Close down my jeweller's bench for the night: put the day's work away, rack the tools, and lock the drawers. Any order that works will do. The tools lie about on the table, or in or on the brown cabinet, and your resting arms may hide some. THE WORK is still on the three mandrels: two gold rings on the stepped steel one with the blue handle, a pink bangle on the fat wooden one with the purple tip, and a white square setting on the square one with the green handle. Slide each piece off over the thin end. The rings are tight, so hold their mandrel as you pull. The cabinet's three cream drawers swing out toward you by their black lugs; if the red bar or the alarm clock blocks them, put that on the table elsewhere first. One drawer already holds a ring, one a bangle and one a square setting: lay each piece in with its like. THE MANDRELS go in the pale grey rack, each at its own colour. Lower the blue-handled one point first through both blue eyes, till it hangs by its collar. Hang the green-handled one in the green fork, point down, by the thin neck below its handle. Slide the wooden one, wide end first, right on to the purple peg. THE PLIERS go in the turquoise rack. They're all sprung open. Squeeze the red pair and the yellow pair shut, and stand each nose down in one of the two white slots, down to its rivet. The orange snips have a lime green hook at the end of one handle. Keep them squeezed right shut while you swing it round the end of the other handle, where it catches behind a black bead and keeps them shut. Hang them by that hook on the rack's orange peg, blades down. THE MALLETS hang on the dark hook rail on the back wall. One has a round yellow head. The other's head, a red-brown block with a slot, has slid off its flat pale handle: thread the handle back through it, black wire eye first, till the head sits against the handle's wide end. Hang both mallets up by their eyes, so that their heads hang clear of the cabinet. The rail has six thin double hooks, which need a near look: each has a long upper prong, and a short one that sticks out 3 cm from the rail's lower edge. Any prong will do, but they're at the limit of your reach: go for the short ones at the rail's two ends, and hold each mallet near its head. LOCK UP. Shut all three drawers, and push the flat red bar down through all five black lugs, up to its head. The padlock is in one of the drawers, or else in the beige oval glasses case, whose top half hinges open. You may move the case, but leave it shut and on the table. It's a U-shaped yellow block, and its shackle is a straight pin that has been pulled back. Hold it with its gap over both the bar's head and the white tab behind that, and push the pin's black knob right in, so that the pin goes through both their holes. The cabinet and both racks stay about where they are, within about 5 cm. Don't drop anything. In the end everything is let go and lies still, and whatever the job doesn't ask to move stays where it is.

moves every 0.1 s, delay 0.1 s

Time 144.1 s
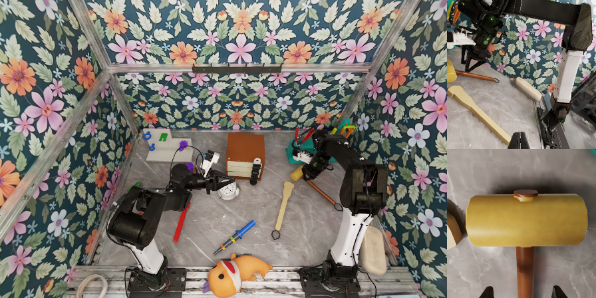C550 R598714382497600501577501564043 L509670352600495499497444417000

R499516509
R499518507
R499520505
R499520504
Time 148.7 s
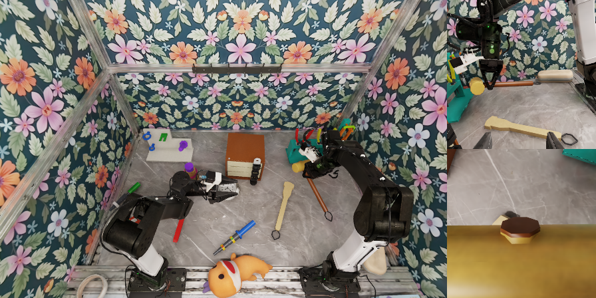C550 R585695373473594523592517536017 L512670343600495496498523403042

R468465501515514526490 L504491489530497498500
R466465499513513527490 L503492490530497499500
R463463497513511528490 L503494490529497499500
R461462496512509529490 L503495490528497499500
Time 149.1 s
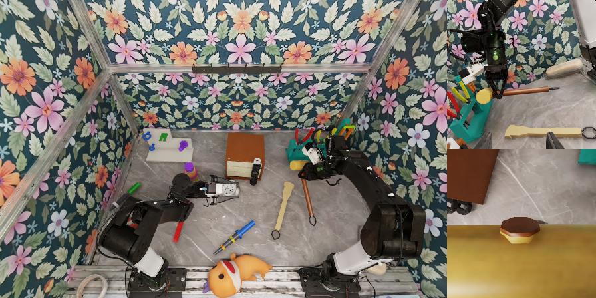C550 R577690369459585533591535523017 L513668340600494495499551414042

R460461494511508529490 L504497489528497499500
R460460493509507530490 L504497490527497499500
R459459492508505530490 L503496490528497499500
R459459491506504531490 L503496491528497499500
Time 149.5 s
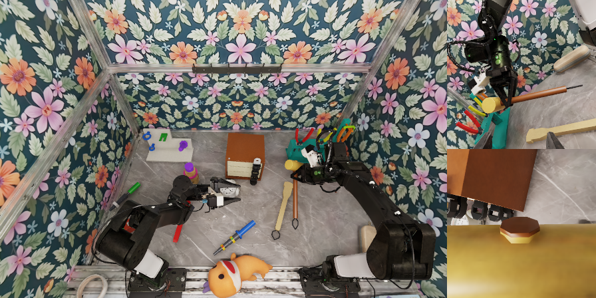C550 R566684364443572539581557514017 L514668337600494494501573431042

R458459489506502531490 L503496490527497500500
R459459487504500531490 L504497490527497500500
R459459485504499531490 L504498490527497500500
R460459484503497530490 L504499490526497500500
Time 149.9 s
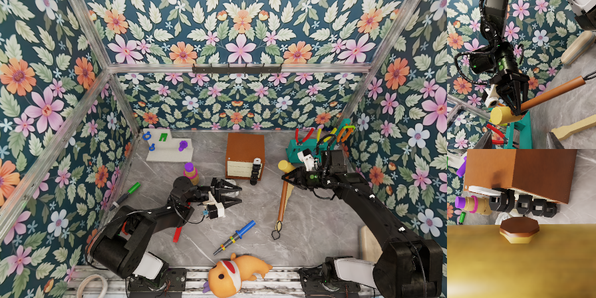C550 R555678359427557539564576508017 L515666334600494493502589455042

R460460482502495530490 L503500491526497500500
R461460481501493529490 L503500490526497500500
R461460479500492529490 L503499490526497500500
R463461477500491528490 L502501493518497500500
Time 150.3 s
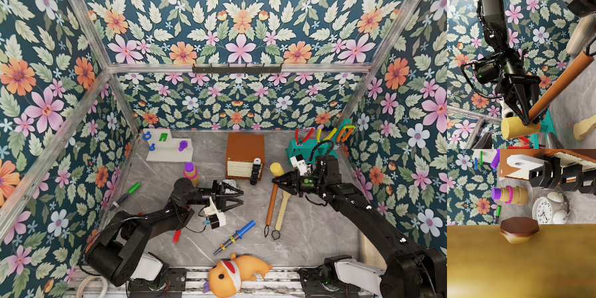C550 R543674352414541532543590500017 L516665332600495493504598481042

R465462476500489527490 L501501497510497500500
R476464484504492521490 L500503500504498501500
R479466486504491519490 L501502500
R480469487504491517490
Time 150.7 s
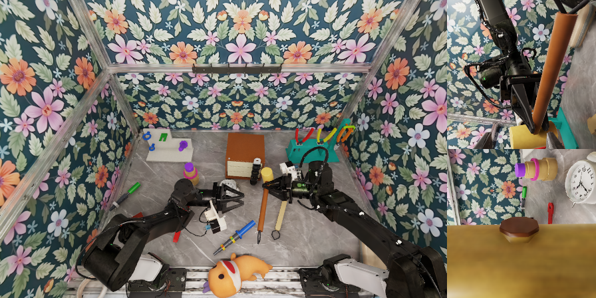C550 R534671346406527523526596493017 L516665331600495493504599491042

R480473484504490516490
R485478487505492513490
R488479490506493511490
R490480491507494511490
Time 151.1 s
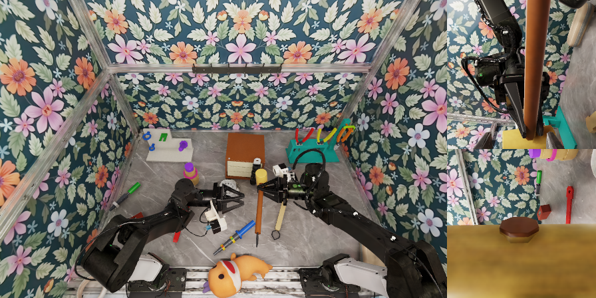C550 R529669343403518515517598488017 L517665331600496494504599490042

R490482491507494510490
R491484490506494509490
R492482491507494509490
R493482491507494509490
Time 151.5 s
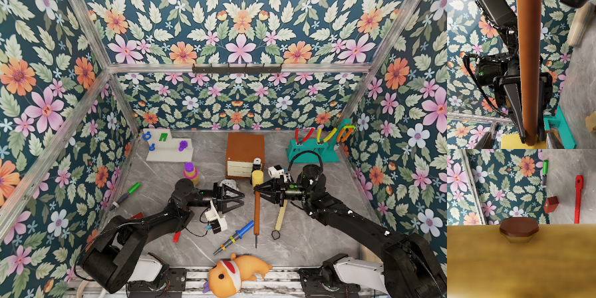C550 R525668341401514510512598484017 L517666331600496494503599490042

R493483490507494509490
R495484491508495508490
R497484493509496507490
R500484494510498506490
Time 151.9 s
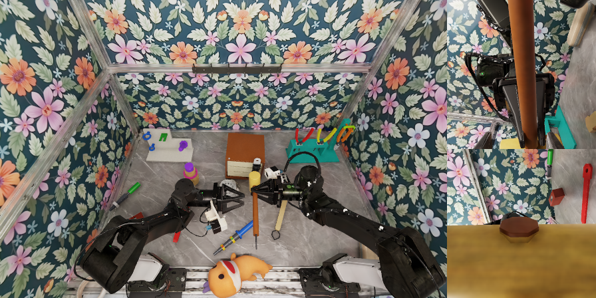C550 R523668340401510506509598481017 L517666331600496494503599490042

R501484495510498505490
R501485495510498505490
R501485495511498504490
R501486496510499504490
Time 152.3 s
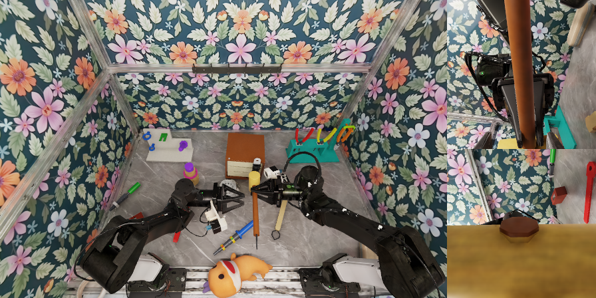C550 R523667340401509505508598483017 L517666331600496494503599490042

R501488497509499503490
R501489498508500503490
R501492499506500502490
R500496500504500501490
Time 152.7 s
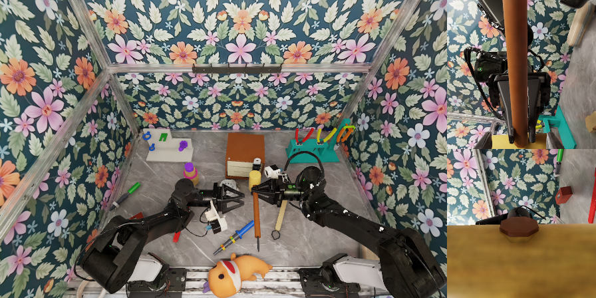C550 R523664339400506505505599489017 L517666331600496494503599490042

hold
hold
hold
hold
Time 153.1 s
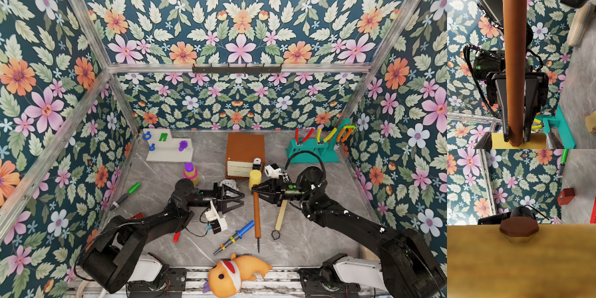C550 R523664339400505505505600492017 L517666331600496494503599490042

L509498499
L517497498
L517497500501500499500
L517496506
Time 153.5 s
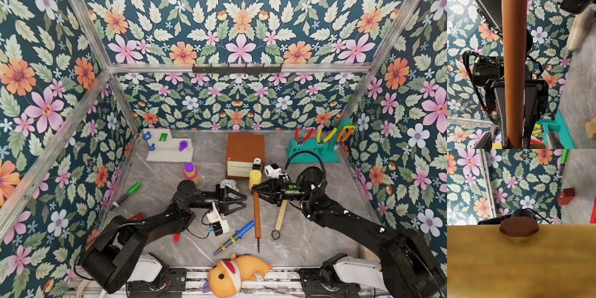C550 R523664339400505505505600492017 L520665328600496491503599489042

L516497510501497500500
L516496508502498500500
L513497508
L511499508
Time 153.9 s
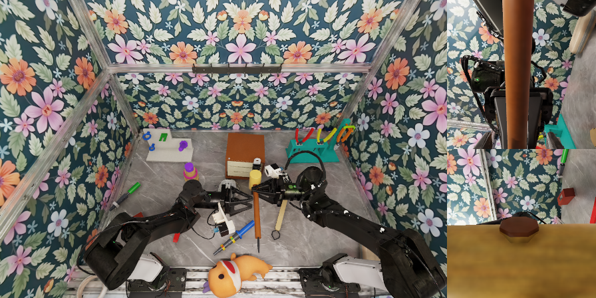C550 R523664339400505505505600492017 L524664328600495491504599490042

L511500508
L512500507
L513500508
L511500508
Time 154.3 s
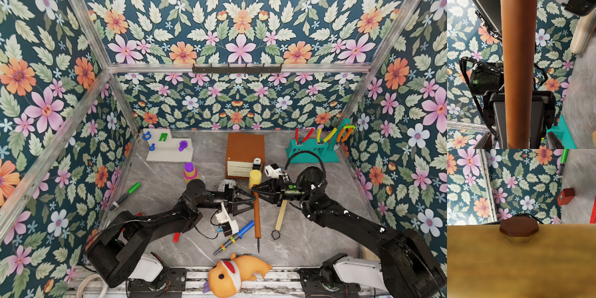C550 R523664339400505505505600491017 L526664328600495491504599490042

L508500508
L505499508
L504499508
L504499507
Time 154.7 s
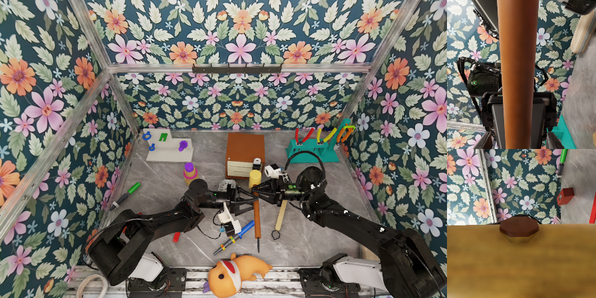C550 R523664339400506505505599491017 L528664329600495492504599490042

L503500506
L502501503
L501501501
hold
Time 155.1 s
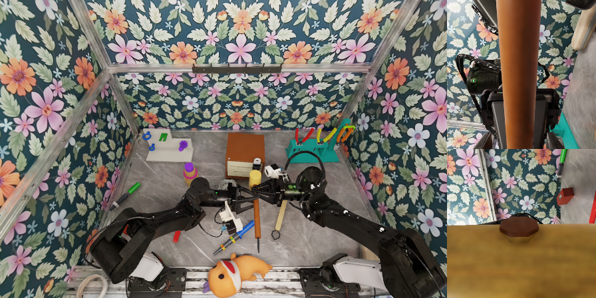C550 R523664339400506505505599491017 L528664330600496493503600491042

hold
hold
L500499500500500499460
L500500500500500499460
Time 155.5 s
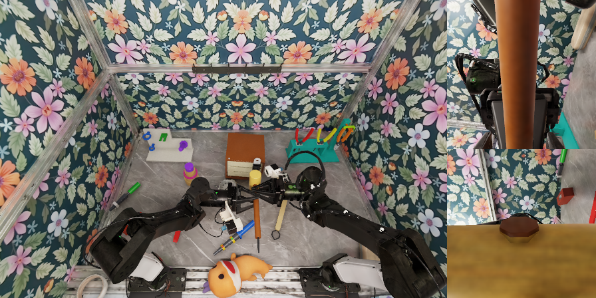C550 R523664339400506505505599491017 L528664330600496494503600491021

L500500500500500499479
L500499500500500499484
L500499499500500499484
L500499499500500499484
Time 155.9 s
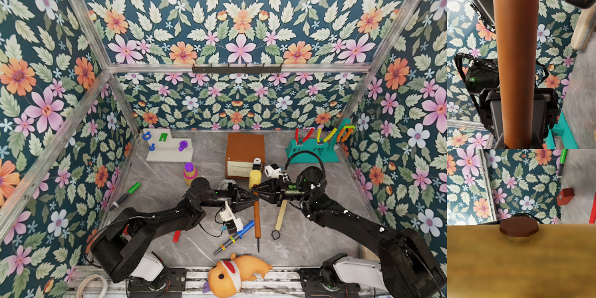C550 R523664339400506505505599491017 L529664330600496493503599490016

hold
hold
hold
hold
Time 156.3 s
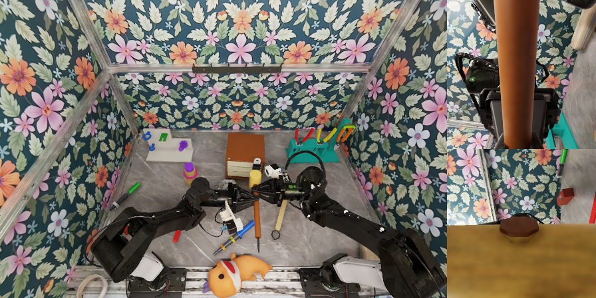C550 R523664339400506505505599491017 L529664330600496493504599490017

R500500499499500500526
R500500499499500500526
R500500499499500500521
hold
hold
